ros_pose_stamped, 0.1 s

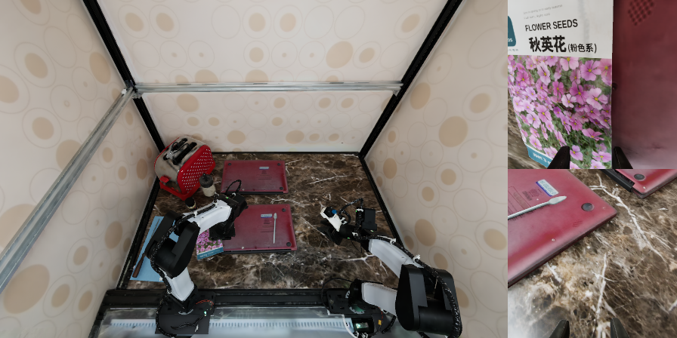R 267 -224 71, 48 62 -61, 79 -61 0, 33. L 230 213 38, -5 30 -95, 16 -94 -31, 32. Camera -105 66 907, 63 0 -77, 0 -100 0
right_pose: {position: {x: 0.2666, y: -0.2237, z: 0.0714}, orientation: {x: -0.806, y: -0.396, z: -0.395, w: 0.193}}
right_gripper: {position: 0.0329}
left_pose: {position: {x: 0.2304, y: 0.2129, z: 0.0376}, orientation: {x: -0.984, y: -0.083, z: 0.010, w: 0.154}}
left_gripper: {position: 0.0322}

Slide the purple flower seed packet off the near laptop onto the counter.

right_pose: {position: {x: 0.2666, y: -0.2237, z: 0.0714}, orientation: {x: -0.806, y: -0.396, z: -0.395, w: 0.194}}
right_gripper: {position: 0.0341}
left_pose: {position: {x: 0.2276, y: 0.2202, z: 0.0383}, orientation: {x: -0.982, y: -0.082, z: 0.018, w: 0.171}}
